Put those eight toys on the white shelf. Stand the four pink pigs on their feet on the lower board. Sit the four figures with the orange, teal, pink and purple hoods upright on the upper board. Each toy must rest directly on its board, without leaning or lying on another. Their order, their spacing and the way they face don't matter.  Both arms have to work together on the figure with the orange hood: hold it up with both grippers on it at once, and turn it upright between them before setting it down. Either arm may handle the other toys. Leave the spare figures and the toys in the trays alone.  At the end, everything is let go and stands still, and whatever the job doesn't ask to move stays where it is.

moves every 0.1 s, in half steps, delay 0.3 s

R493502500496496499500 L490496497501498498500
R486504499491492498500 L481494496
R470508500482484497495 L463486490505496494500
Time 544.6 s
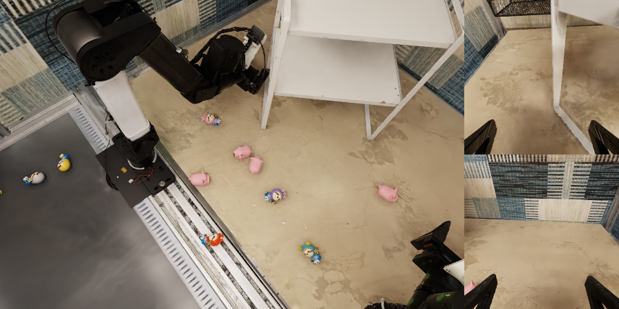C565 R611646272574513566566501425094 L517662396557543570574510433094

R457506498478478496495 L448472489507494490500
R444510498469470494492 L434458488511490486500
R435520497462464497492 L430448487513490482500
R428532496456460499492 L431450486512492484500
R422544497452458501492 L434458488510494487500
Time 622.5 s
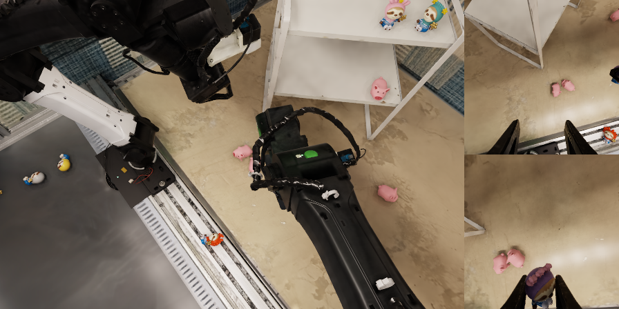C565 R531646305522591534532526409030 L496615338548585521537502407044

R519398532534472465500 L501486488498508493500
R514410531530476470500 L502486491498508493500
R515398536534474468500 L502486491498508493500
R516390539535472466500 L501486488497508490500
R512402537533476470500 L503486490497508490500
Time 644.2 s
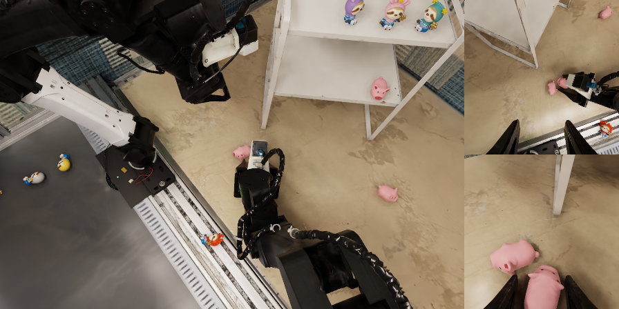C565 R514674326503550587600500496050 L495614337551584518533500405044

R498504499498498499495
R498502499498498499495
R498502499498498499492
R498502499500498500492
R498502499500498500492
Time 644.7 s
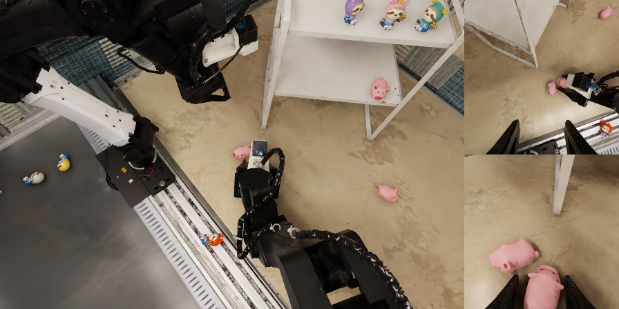C565 R514674326503550586600500496046 L495614337551584518533500405044

R498502499500498500492
R498500499500498500492
R497500498500498500492
R498500499500500500492
R498500499500500500492
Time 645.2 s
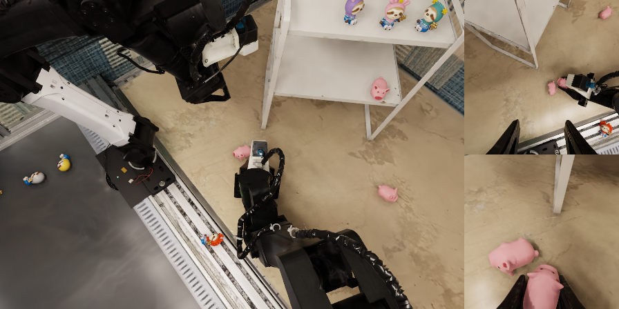C565 R514675326503551586600500496032 L495614337551584518533500405044

R498500499500500500492
R500500497498500499492
R500500497498500499495
R500500497498500499495
R500488497503500500506
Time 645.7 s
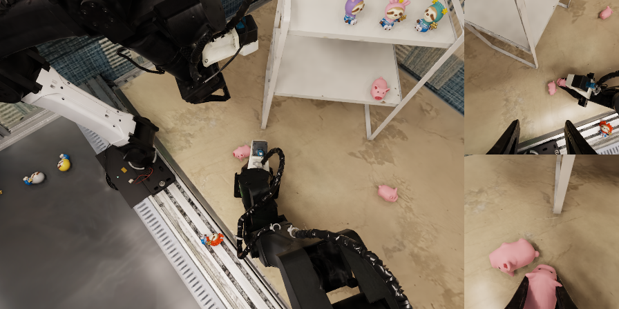C565 R514675326503550586600500496025 L495614337551584518533500405044

R500476497504500501500
R506454502509500502500 L501506498502504501500
R514432505513500502500 L504512498505510504500
R529410514516502505500 L505522496507518508509
R542400521518502503500 L508532496510524510509
R540416517513500502500 L508536496507526510506
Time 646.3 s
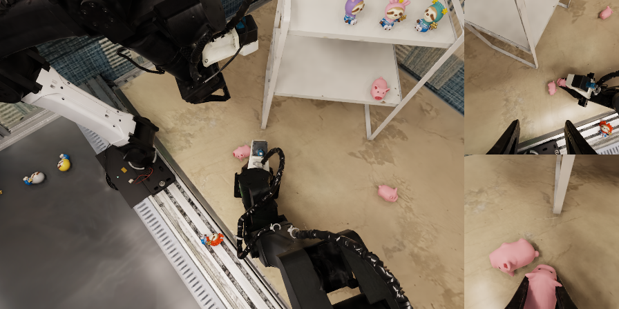C565 R514673327503550587600501496025 L495614337551584518532501405044

R543422520508500499500 L508540496509528512510
R543424522507498498500 L511540496509530512510
R554418525508498496500 L513542492510534513506
R559414521510498497500 L513542492512536514510
R560414517508498496500 L513544492512536514510
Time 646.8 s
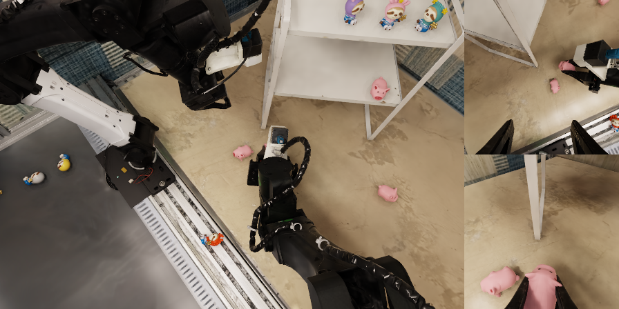C565 R524660331506544589600504492025 L496618337548586515518507402062

R556416515508498496500 L512546494512536514506
R533432510506496495500 L510536497508528509500
R534432505506494495500 L510534497508528509510
R540430500506496495500 L511536496508530509510
R554416501508496496500 L510542493510532513505
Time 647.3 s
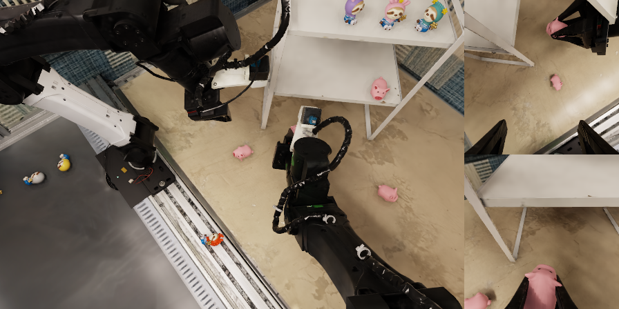C565 R538648335511541591599503487025 L498625336544589513498515401072

R542422501511498496500 L509536494507524510500
R540420497509496494500 L509536494507526510500
R539422494508496493500 L509538494509528512500
R548416493508496493500 L508546493509532514500
R563406499510498493500 L509554494512538517500
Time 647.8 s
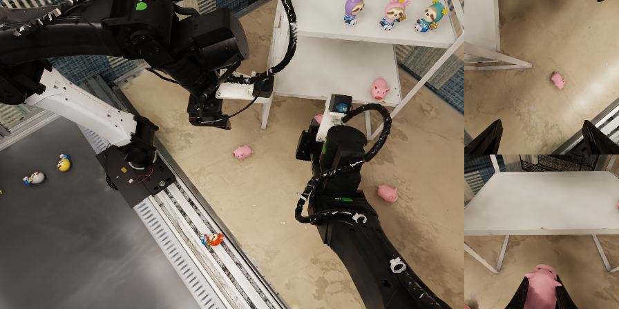C565 R549640336513540591599502485025 L499629336542590512483521404081

R562406507510498493500 L510558493514544518500
R535428506509496494500 L508546493510536513500
R522446514508494493500 L508548493512538514500
R514464521505494494500 L509550492514542515500
R510472533504494495500 L512560491516548519500
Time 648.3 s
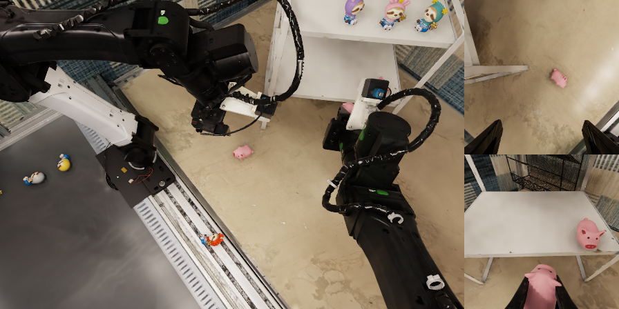C565 R562628337516537591598501482025 L501637335536593511462525411081

R507484540504494495500 L510566493516550522500
R504498525 L510566493517552520500
R499502512 L509564492517554520500
R498492503 L509564492517554520500
R498486503 L508564493520554520500
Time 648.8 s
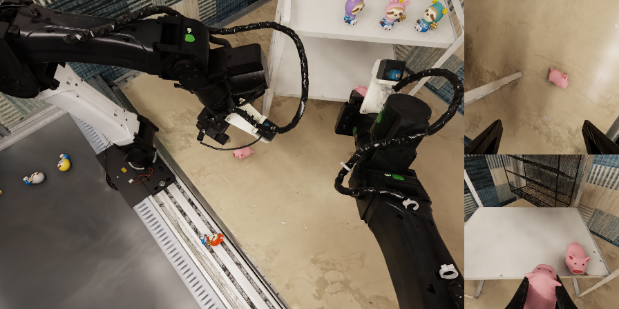C565 R564626343515535592599500484025 L504646335529595511439527426081

R498486503 L506562495520552520500
R498486503 L504556495518546519500
R499486502 L501546498515538516500
R499486502 L498542499512532514500
R499488502 L493536500510528513500
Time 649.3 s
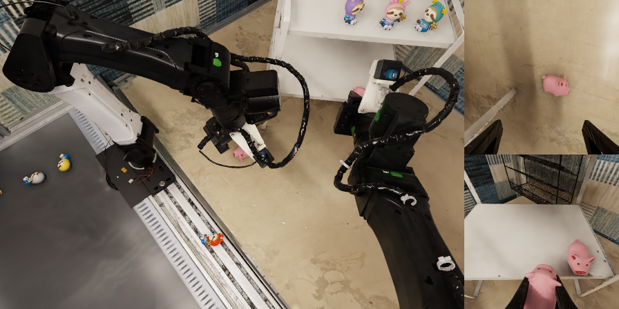C565 R564626343515536592599499484025 L507655334522597513417526451081

R500486503 L491536498509524514500
R500486503 L490536497509522514500
R500488503 L487536498509522514500
R500490500 L487536498508520513500
R500492500 L486530499506516512500
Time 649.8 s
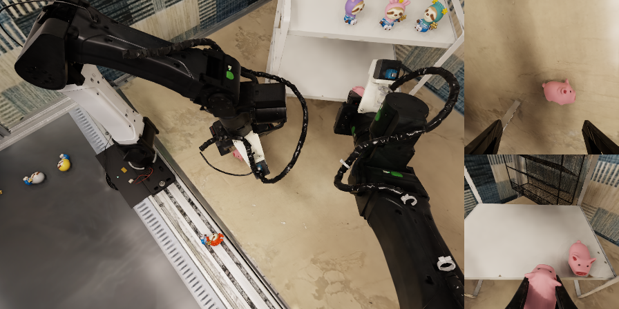C565 R564626343514536592599499485025 L509660333521597515409525466081

R500492500 L484524501503510512500
R500492500 L483520500502508511500
R500492500 L480520500502506511500
R500492500 L480518500503504510500
R500492500 L480518500503502510500
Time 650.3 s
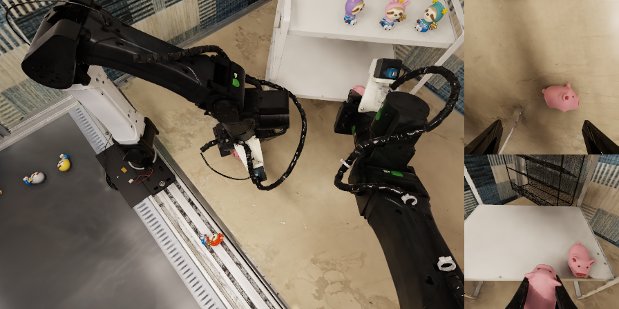C565 R564626343514536592599499485025 L510662333520597516406524474081

R500492500 L478518499502502511500
R500492500 L478518499500502510500
R500492500 L478518499500502510500
R500492500 L478518499500502510500
R500492500 L478518499500502510500
